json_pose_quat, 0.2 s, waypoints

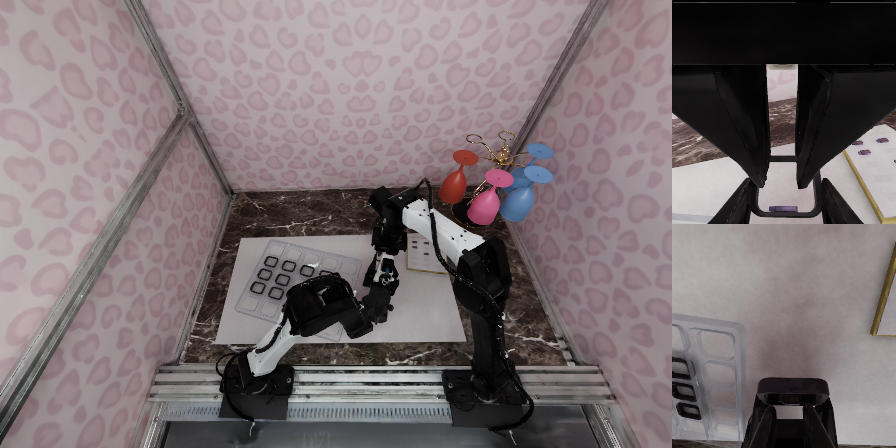R 351 -58 116, 0 12 -99, -13 -98 -12, 20. L 340 -56 95, 99 -15 -2, -15 -98 -12, 47. Camera -117 36 887, 60 6 -79, 4 -100 -5
{"right": {"position": [0.351, -0.058, 0.116], "rotation": [0.062, -0.996, 0.063, 0.003], "gripper": 0.020}, "left": {"position": [0.340, -0.056, 0.095], "rotation": [0.012, 0.708, -0.094, 0.700], "gripper": 0.047}}

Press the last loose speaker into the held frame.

{"right": {"position": [0.353, -0.062, 0.121], "rotation": [0.065, -0.996, 0.063, 0.007], "gripper": 0.030}, "left": {"position": [0.340, -0.055, 0.091], "rotation": [0.008, 0.708, -0.091, 0.700], "gripper": 0.004}}
